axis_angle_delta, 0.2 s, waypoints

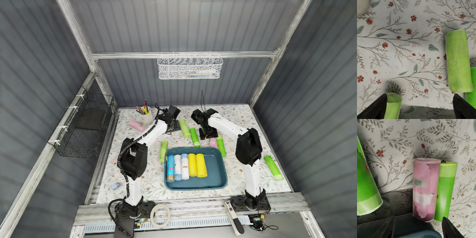R 369 -140 108, 12 -30 -95, -4 -95 29, 60. L 436 112 133, 48 -4 -87, 15 -98 13, 77. Camera -124 90 908, 63 -4 -77, -6 -100 0

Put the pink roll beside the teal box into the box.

right position: 0.1 -0.8 -2.4; rotation: 0.67 -0.51 -0.54 0.4; gripper: 6.0
left position: 0.0 0.0 0.0; gripper: 7.8
